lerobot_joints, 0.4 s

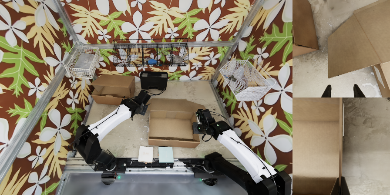R joints 19 55 40 -53 8 20, 208 -255 113, 39 -1 -92, -5 -100 -1, 3. L joints -38 88 73 -47 -20 -11, 328 123 178, 55 0 -83, -32 -92 -21, 33. Camera -103 47 878, 59 4 -80, 2 -100 -4
{"right_j1.pos": 19.3, "right_j2.pos": 54.6, "right_j3.pos": 40.3, "right_j4.pos": -53.1, "right_j5.pos": 8.2, "right_j6.pos": 20.3, "right_grip.pos": 3, "left_j1.pos": -38.1, "left_j2.pos": 87.5, "left_j3.pos": 73.0, "left_j4.pos": -47.2, "left_j5.pos": -20.0, "left_j6.pos": -11.2, "left_grip.pos": 35}

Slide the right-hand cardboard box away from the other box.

{"right_j1.pos": -3.3, "right_j2.pos": 52.0, "right_j3.pos": 41.0, "right_j4.pos": -54.3, "right_j5.pos": -1.0, "right_j6.pos": -1.7, "right_grip.pos": 1, "left_j1.pos": -31.7, "left_j2.pos": 82.0, "left_j3.pos": 66.8, "left_j4.pos": -36.1, "left_j5.pos": -20.1, "left_j6.pos": 9.6, "left_grip.pos": 36}
